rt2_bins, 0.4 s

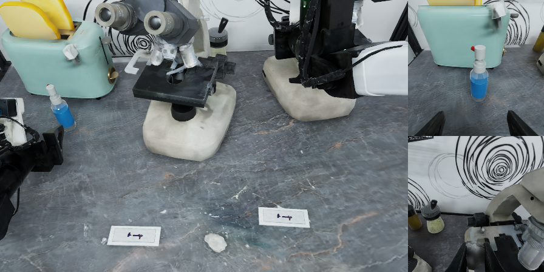R 511 -189 228, 97 -5 -24, -1 -99 14, 23. L 393 327 76, 97 -7 -23, -7 -100 1, 72. Camera -59 3 553, 66 -1 -75, -4 -100 -2

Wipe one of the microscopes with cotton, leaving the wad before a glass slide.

0 139 115 124 119 129 108 214 128 128 128 128 128 128 61
